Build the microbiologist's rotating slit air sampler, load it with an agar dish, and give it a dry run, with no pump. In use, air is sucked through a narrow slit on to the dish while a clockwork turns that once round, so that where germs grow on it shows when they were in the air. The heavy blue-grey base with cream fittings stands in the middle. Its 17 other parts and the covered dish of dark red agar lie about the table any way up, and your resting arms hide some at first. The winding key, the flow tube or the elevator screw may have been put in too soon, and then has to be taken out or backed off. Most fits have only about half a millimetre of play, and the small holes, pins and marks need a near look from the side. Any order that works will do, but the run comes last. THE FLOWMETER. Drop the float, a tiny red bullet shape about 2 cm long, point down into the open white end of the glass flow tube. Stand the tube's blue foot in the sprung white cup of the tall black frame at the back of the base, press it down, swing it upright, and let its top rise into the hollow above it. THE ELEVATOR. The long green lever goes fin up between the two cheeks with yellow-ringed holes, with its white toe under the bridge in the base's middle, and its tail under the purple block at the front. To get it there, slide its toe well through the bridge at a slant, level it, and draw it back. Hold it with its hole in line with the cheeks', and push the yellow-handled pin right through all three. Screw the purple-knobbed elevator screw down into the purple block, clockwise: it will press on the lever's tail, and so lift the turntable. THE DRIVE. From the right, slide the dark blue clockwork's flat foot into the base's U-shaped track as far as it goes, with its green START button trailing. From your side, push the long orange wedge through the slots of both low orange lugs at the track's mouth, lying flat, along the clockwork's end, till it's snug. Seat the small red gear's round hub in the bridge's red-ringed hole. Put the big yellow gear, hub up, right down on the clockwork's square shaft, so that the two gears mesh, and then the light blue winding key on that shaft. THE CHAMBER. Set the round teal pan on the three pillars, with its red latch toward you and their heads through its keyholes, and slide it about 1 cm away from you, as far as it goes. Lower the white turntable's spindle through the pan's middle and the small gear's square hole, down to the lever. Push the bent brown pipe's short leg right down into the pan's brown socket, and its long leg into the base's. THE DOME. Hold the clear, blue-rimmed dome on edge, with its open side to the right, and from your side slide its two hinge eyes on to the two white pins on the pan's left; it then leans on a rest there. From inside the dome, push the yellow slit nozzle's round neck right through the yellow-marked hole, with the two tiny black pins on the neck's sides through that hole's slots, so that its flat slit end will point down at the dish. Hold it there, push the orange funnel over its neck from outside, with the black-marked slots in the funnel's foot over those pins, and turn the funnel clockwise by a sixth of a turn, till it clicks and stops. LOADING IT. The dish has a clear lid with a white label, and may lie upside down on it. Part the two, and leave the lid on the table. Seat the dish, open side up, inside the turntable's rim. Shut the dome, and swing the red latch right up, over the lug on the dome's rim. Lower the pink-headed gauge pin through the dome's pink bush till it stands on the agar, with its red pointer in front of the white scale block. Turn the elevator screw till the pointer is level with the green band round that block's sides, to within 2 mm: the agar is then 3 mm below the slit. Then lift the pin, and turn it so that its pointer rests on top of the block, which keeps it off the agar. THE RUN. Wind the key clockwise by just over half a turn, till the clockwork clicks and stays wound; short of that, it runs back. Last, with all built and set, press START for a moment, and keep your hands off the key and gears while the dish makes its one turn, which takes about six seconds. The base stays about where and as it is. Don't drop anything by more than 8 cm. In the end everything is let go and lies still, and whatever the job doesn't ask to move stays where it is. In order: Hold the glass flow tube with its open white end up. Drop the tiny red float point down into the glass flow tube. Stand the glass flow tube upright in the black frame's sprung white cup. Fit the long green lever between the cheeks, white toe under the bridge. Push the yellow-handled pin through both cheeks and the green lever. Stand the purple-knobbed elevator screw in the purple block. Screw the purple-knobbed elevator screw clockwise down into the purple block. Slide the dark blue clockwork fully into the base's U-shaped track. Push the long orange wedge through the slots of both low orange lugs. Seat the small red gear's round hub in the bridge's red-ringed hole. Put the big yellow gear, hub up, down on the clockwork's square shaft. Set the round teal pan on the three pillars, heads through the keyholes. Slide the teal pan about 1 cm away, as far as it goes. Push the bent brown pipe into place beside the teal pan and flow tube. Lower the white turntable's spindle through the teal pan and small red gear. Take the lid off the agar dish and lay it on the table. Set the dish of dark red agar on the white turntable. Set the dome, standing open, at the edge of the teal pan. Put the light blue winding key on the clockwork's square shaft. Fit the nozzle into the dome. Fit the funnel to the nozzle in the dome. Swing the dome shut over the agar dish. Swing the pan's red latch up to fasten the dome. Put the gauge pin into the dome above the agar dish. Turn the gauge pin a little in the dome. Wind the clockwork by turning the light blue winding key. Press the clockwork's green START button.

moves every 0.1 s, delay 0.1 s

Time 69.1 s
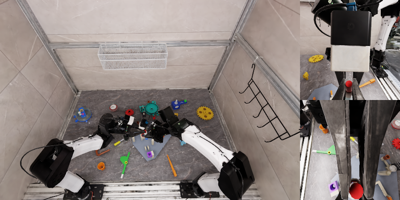C550 R494678332427568509512499599017 L494665331599499489489499401009

R502504501
R501503500
hold
R498497501
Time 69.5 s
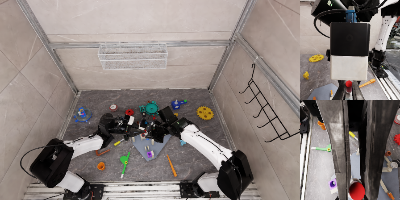C550 R495680332430571509513500599017 L494665331599499489489499401009

R497497501
R497496501
R497497501
R497497500
R498497500
R498498500
R498498500
R498498500
R499499499
